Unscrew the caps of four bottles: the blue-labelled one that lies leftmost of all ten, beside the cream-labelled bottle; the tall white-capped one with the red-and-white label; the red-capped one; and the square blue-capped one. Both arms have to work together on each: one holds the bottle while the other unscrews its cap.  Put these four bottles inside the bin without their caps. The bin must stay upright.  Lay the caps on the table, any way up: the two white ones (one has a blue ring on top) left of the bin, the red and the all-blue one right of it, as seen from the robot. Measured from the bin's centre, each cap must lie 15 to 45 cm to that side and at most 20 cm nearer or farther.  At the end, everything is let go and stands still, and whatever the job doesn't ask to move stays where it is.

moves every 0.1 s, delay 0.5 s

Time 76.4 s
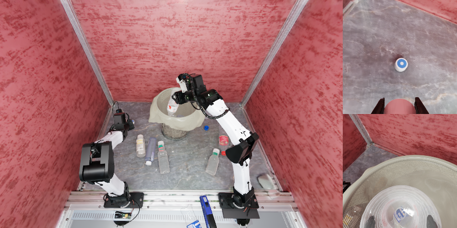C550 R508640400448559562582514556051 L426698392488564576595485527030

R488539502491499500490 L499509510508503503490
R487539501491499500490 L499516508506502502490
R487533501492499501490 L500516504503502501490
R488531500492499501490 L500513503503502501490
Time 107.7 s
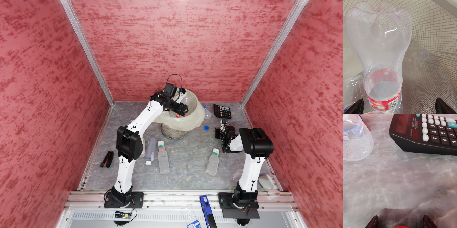C550 R592720398500549587600499500043 L520666397556573540573480435076

R500459490 L472446506504499494500
R500457488 L471449502503500494500
R500463485 L474463491501500498500
R500469483496500500500 L476472482501500502500
R500471483496500500500 L478479475502500505500
R500469484 L477475471505499506500
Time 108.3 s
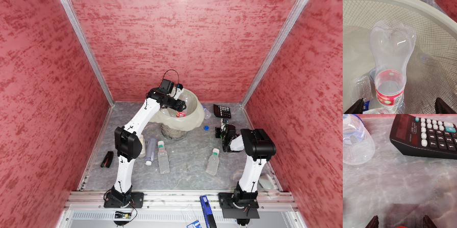C550 R592714398501548588600500500043 L515656399557570543574479436076

R500468483 L473472472507497507500
R500466483 L471472475509496508500
R499466482497500500500 L472477479508496508500
R499468481496499500500 L473484480507495509500
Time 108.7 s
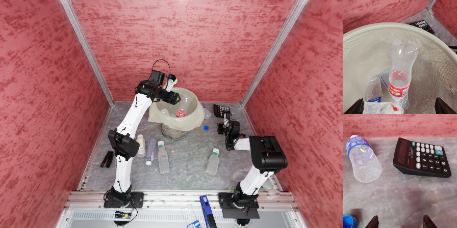C550 R592701397501545589600500499043 L507644400558566547574480436076

R499476483496499500500 L477490486505496507500
R500483486496500500500 L482495490503496506500
R500491490496500499500 L488499496502497504500
R500495492497500499500 L492503500500498504500
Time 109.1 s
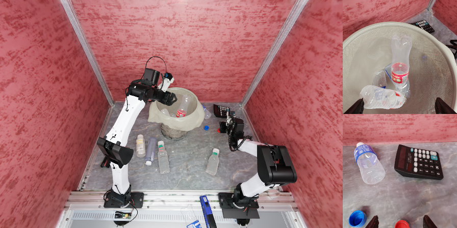C550 R592690392501546589600500499043 L500633389555565553576489436076

R500494494 L494505501500498503500
R500491496 L495504501
R500489497 L496502502
R500488497 L497502502
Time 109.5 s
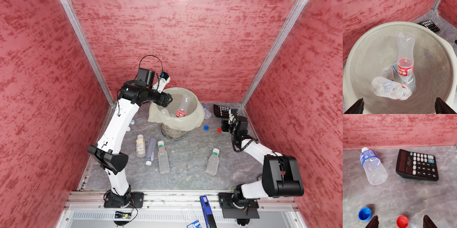C550 R592683389500548588600500499043 L494627384550564558578497437076

R500489498 L498499501
R500492500 L498499501
R500498500 L499498501
L500497501
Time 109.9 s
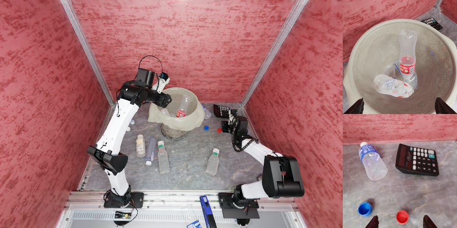C550 R592684388500551586600500499043 L493628384548565558578498438076

R500502500 L500497501
L500498501
hold
hold
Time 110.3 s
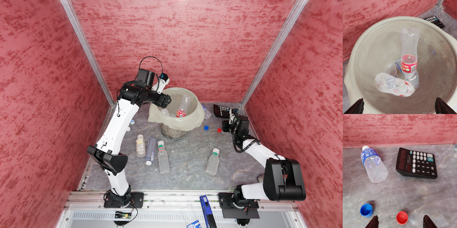C550 R592681387500549587600500500043 L493629384546566559579499439076

hold
hold
hold
hold
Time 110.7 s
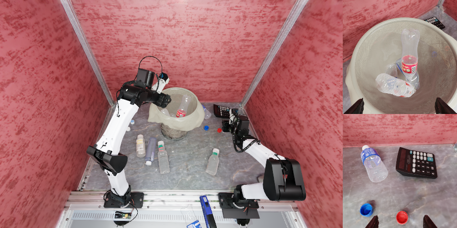C550 R592681387500549587600500500043 L493628384546566559579499439076

hold
hold
hold
hold
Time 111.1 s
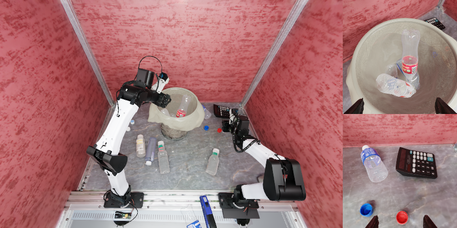C550 R592681387500549587600500500043 L492628384547565560579500439076

hold
hold
hold
hold
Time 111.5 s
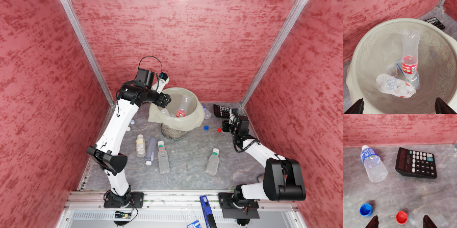C550 R592681387501549587600500499043 L492628384547565560579500439076

done
